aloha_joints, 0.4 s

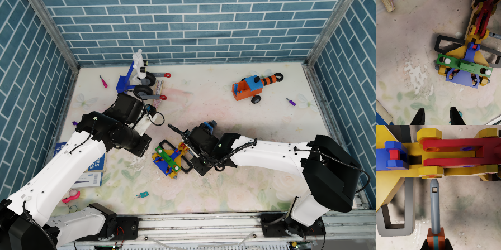R joints 57 97 59 -32 6 14, 213 -10 50, 27 23 -94, 66 -75 1, 14. L joints -27 70 62 -62 2 4, 232 179 163, 29 -18 -94, -53 -85 1, 28. Camera -100 31 833, 51 0 -86, -2 -100 -1
[-0.471, 1.224, 1.085, -1.075, 0.032, 0.074, 0.30, 0.988, 1.692, 1.033, -0.565, 0.099, 0.242, 0.15]

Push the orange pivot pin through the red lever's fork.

[-0.471, 1.224, 1.085, -1.075, 0.032, 0.074, 0.30, 0.987, 1.702, 1.045, -0.572, 0.090, 0.235, 0.01]
